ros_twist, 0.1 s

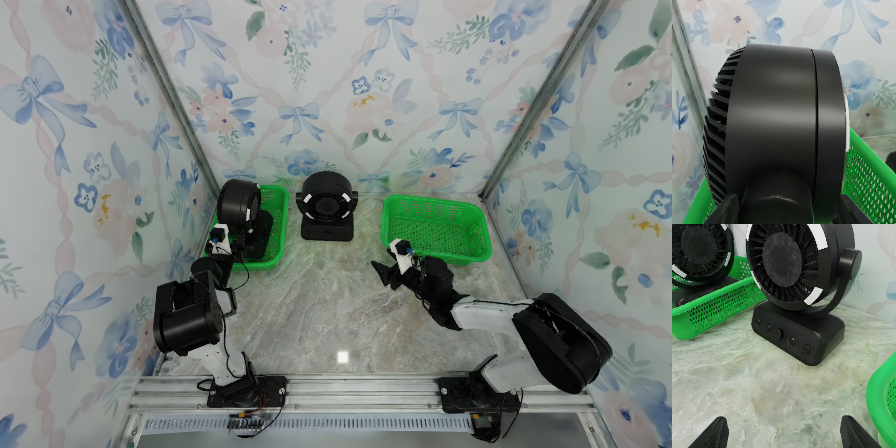R 331 -68 161, 74 64 -22, 65 -76 -2, 66. L 406 394 192, 100 -5 6, -4 -99 -10, 57. Camera -114 76 882, 63 0 -78, 0 -100 0

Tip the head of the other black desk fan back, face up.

right_twist: {linear: {x: 0.096, y: -0.011, z: -0.008}, angular: {x: -0.01, y: 0.01, z: 0.12}}
right_gripper: {position: 0.076}
left_twist: {linear: {x: -0.047, y: -0.027, z: 0.035}, angular: {x: 0.02, y: -0.06, z: -0.01}}
left_gripper: {position: 0.058}
